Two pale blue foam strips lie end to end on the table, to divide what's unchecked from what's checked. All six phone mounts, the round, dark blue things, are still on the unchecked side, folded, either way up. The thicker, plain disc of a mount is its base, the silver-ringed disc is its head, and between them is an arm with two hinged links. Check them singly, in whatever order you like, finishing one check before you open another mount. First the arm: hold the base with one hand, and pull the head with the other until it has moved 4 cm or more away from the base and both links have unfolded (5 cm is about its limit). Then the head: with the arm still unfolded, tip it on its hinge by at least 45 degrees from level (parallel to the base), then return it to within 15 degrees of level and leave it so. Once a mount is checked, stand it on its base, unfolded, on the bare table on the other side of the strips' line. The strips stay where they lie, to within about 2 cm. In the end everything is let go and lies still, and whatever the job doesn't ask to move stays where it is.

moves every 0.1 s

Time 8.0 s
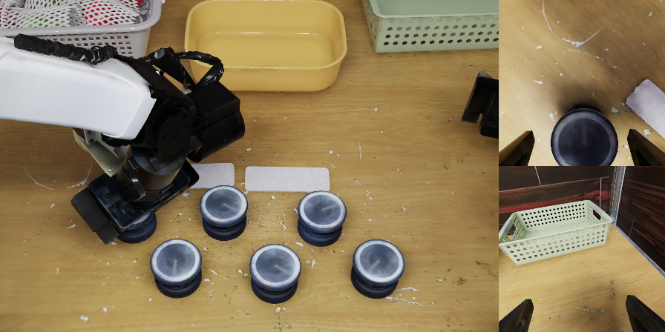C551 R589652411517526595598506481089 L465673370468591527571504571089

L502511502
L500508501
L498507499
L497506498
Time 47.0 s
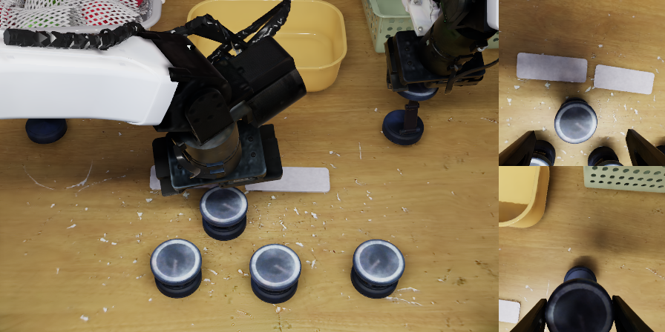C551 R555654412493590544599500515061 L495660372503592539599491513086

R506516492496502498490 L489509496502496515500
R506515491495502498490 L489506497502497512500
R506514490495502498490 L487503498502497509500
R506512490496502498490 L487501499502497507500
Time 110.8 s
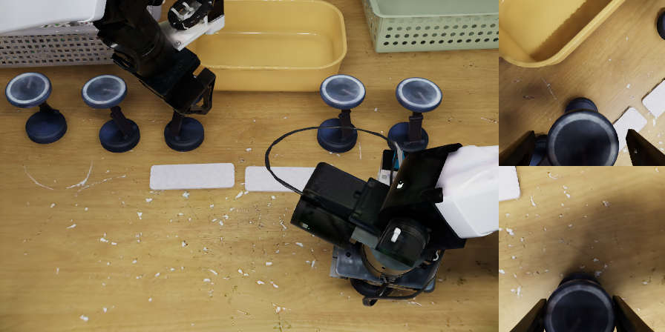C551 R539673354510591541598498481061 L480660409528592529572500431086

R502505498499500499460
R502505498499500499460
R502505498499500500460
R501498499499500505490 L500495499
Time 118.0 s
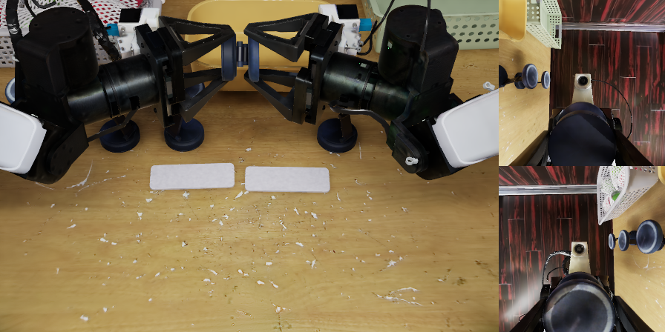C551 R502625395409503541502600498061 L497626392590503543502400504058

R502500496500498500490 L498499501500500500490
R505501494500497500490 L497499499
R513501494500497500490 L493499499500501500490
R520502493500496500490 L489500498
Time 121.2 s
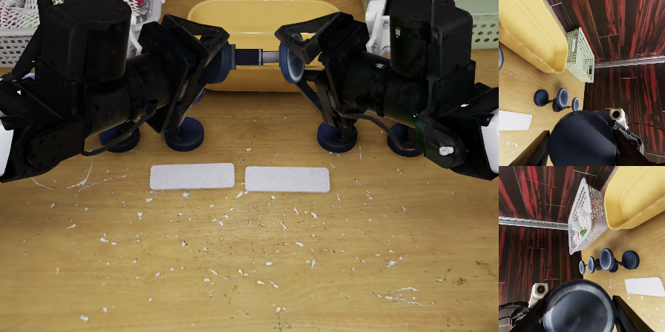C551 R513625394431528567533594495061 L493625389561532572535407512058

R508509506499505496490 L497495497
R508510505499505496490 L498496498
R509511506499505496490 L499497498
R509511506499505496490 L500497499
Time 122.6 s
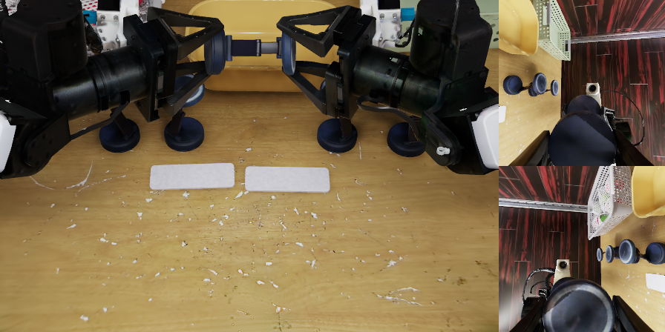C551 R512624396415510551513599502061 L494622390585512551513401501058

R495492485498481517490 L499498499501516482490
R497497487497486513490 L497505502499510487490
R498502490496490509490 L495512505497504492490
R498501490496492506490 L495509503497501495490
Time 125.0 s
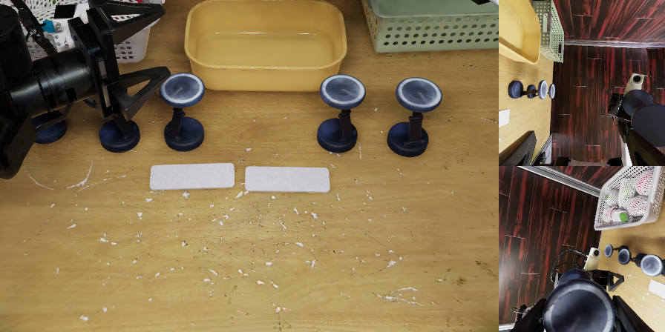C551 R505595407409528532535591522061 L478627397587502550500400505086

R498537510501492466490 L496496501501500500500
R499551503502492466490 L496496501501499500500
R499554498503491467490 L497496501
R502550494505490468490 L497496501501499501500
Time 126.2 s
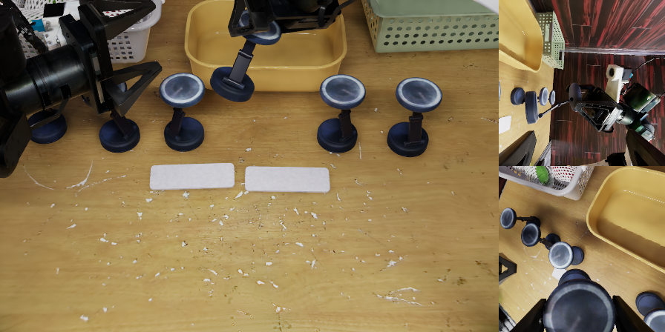C551 R501633411451583528580531551061 L475627400584502555500400505086

R509538497509490469490 L498496501501497501500
R510538497508491471490 L499496500
R511538497507492473490 L499497500501498501500
R511538497504495480490 L500498499501498501500
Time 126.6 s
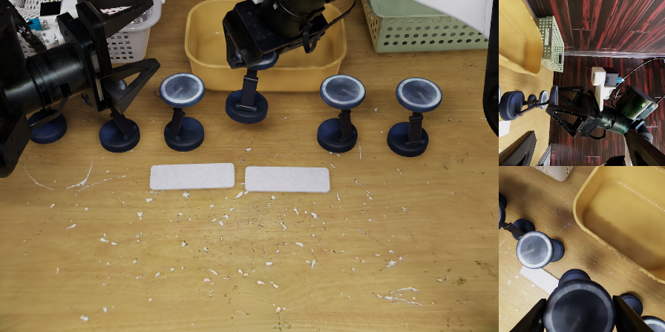C551 R500644411468589532580507559061 L475626401582502557499400505086

R510537496502497486490 L500498499
R509531497500498491490 L501497498501498501500
R506519497500498494490 L501496498
R503514498501498495490 L501496497
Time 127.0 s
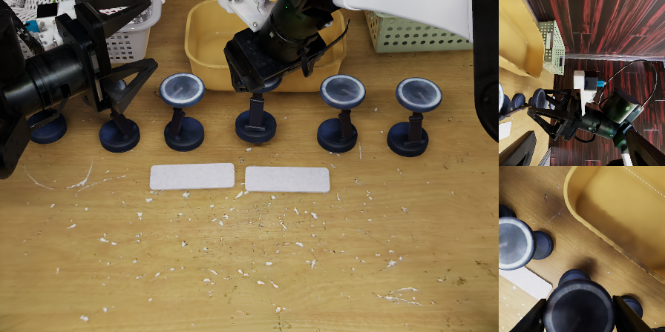C551 R502652411473591533580502560061 L474627401581502559499400505086

R503513497500499496490 L501496498
R505515495499499495490 L502498498
R504516494498499495490 L502500498500499501500
R504516494498499495490 L502502499
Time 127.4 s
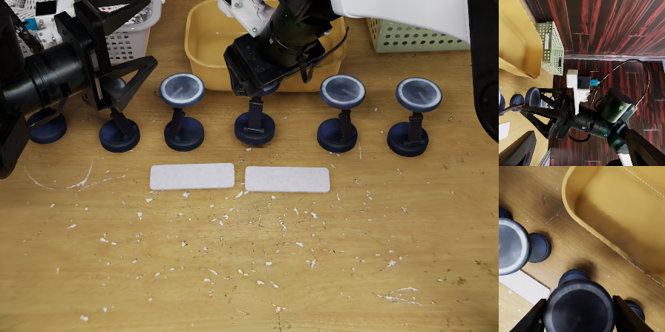C551 R501655411473590534580501560061 L474626401580502559500400504086

R504514494498499495490
R505514493498499495490 L499501501
R505514493498499495490 L499501501500498500500
R505512493498499495490
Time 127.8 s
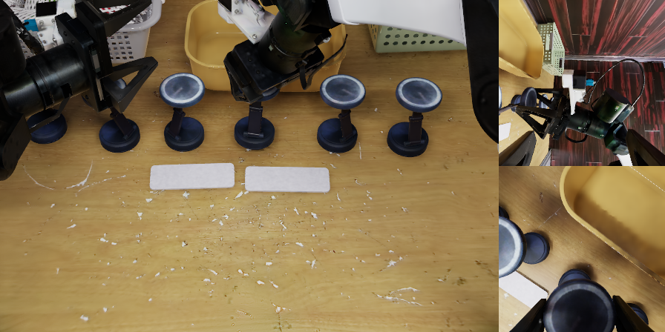C551 R502657411473590534580501560061 L474626401580503560500400504086

R505510493498499495490
R504508494498499495490
R504507493497499495490 L500498500
R505507493497499495490 L501498500
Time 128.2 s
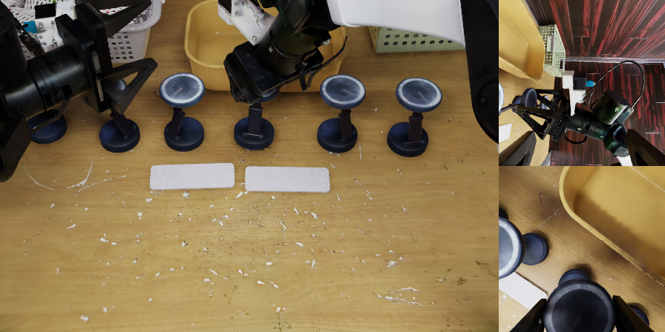C551 R501658411473590535580501560061 L474626401579503561500400505086

R505507492497499495490 L501498499
R505506492497499495490 L500498499
R504504493498499496490 L500498500
R503503495498499497490
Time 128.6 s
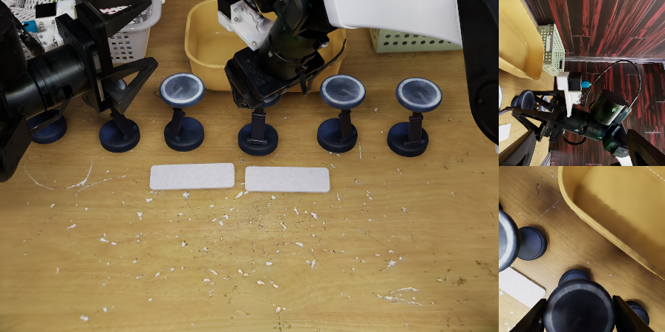C551 R502659410475591533579499561061 L474626401579503561500400504086

R502501498
hold
R501500500500500500529
R501500500500500500529
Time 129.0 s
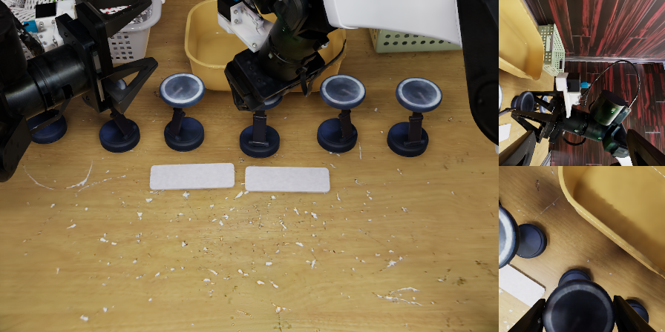C551 R503659410476591533579499561076 L474626401579503561500400504086

R500500500500500500525
hold
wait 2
R500494501
R501488501
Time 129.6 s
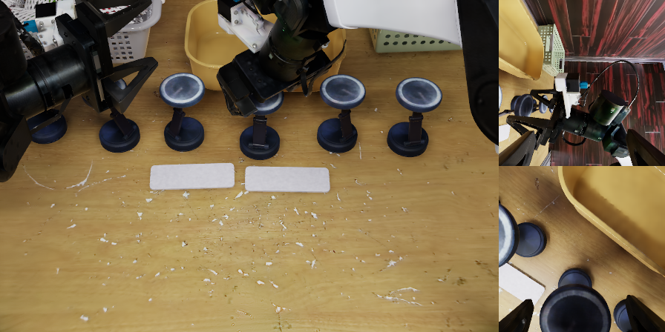C551 R503659409476592532579499561088 L474626401579502561500400504086

R505476501
R509465501
R518460501
R526457500
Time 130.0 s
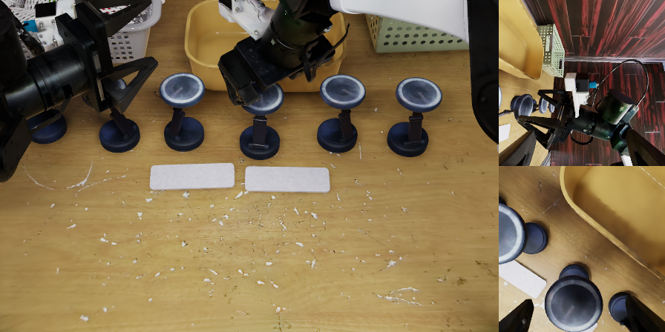C551 R505653410478592531579498562088 L474626401579502561500400504086

R530461500
R526468499
R519477496
R514482496
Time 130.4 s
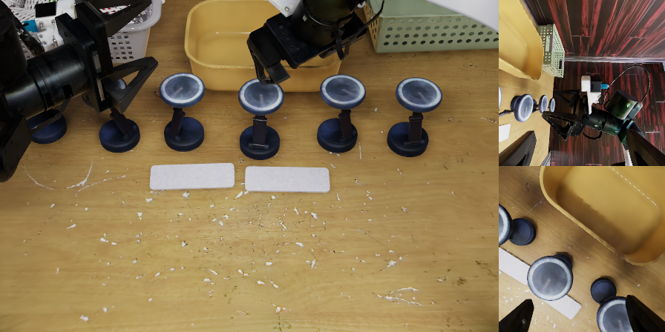C551 R513646411479592532580497561088 L474626401579502561500400504086

R511484496
R510485496
R510486497
R510487496
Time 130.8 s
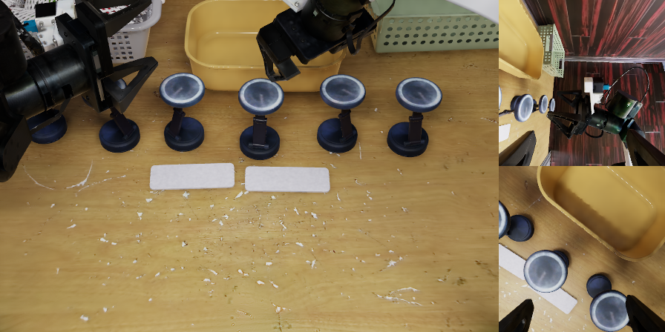C551 R516645411478592532579497561088 L474626401579502561500400504086

R510488496
R510489496
R507491495
R504493495
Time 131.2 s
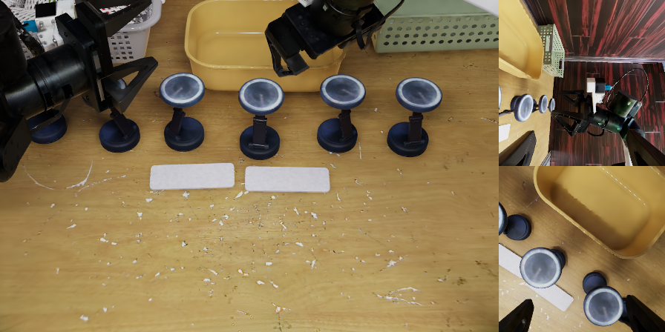C551 R518643411478592533579497561088 L474626401579502561500400504086

R503494494
R502494494
R502494494
R502493495
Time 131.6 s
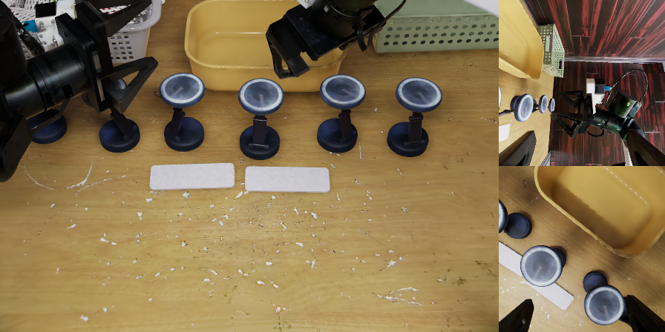C551 R518643410478592532579498562088 L474626401579502561500400504086

R502493496
R501495499
hold
R500502500
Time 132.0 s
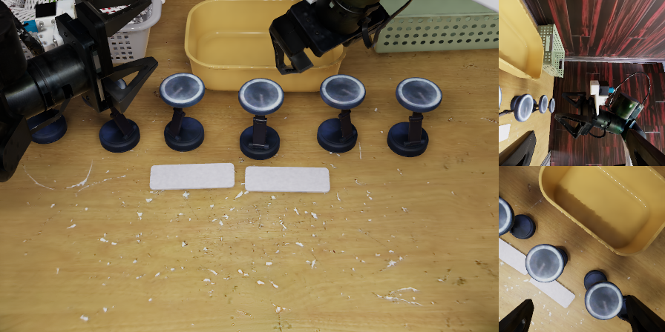C551 R518641410476591533579499562088 L474626401579502561500400504086

R500502500
R500502500
R500502500
R500502500
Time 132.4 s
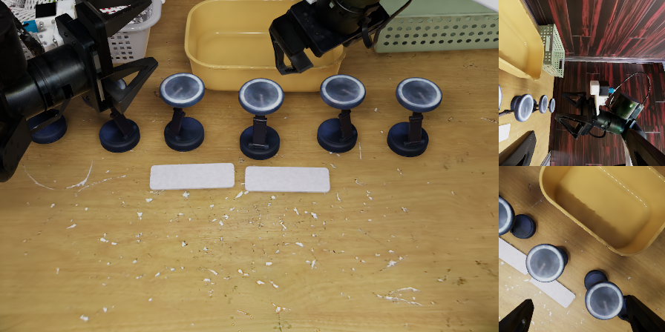C551 R518641410476591533579499562088 L474626401579502561500400504086

R500502500
R500502500
R500502500
hold
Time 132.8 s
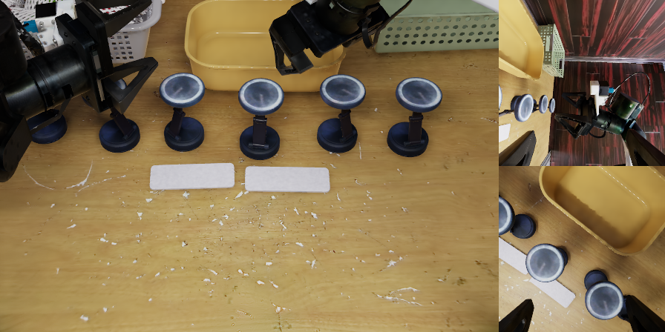C551 R518641410476591533579499562088 L474626401579502561500400504086

hold
hold
hold
hold
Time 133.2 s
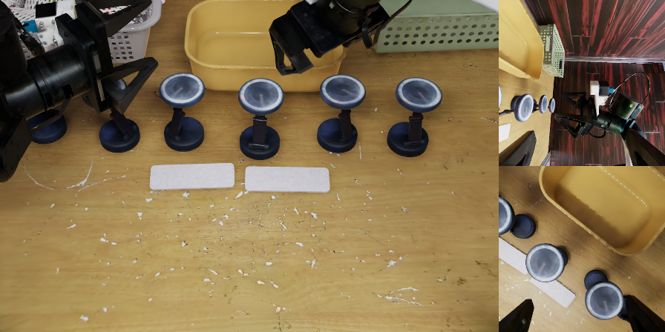C551 R518641410476591533579499562088 L474626401579502561500400504086

hold
hold
hold
hold
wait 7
done
